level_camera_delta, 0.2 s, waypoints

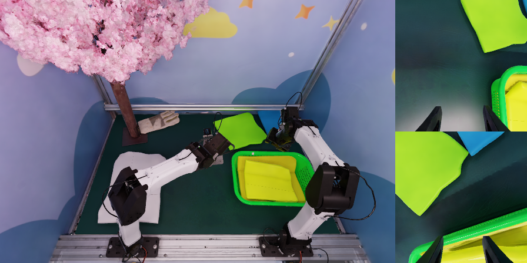R 364 726 527, -5 93 37, 86 23 -46, 51. L 68 712 450, 17 79 58, 98 -20 -1, 52. Camera 879, 1 77 64, 100 -1 0

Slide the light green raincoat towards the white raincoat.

R476524555491546504501 L440505519497510502501
